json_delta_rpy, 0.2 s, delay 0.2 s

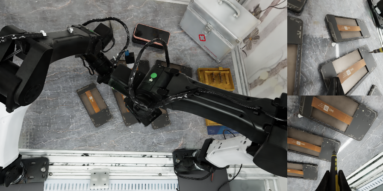R 153 -81 94, 1 0 -100, -80 -60 -1, 14. L 284 -28 21, -43 -63 -65, -87 10 48, 0. Camera -8 10 707, 34 -17 -93, -6 -99 15

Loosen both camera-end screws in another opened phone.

{"right": {"position": {"x": -0.3, "y": 0.2, "z": -0.7}, "rotation": {"roll": 0.2, "pitch": 0.0, "yaw": -0.1}, "grip": 0.00}}
